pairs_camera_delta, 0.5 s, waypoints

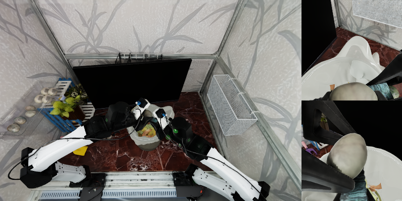R 13 109 640, -69 -30 66, 69 -55 47, 23. L -17 73 621, 73 -13 67, 58 64 -51, 49. Camera 894, 0 -65 -76

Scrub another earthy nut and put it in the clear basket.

R: position x=-3 y=-4 z=+0 rotation rx=+0.6 ry=-0.7 rz=+0.2 grip=-23 | L: position x=-15 y=-2 z=+20 rotation rx=-1.8 ry=-1.1 rz=+1.5 grip=-42
